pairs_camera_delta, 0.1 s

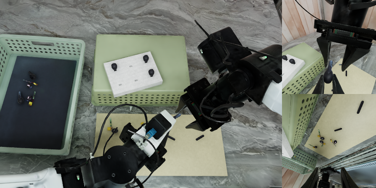R 103 54 603, -44 41 80, 53 84 -14, 39. L 55 66 566, 67 -52 52, 70 69 -21, 14. Camera 712, 6 -44 -90

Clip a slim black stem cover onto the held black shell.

R: position x=+17 y=-5 z=-2 rotation rx=+1.8 ry=-1.1 rz=-7.5 grip=+1 | L: position x=-45 y=+11 z=+22 rotation rx=-5.8 ry=-6.9 rz=-1.1 grip=-14
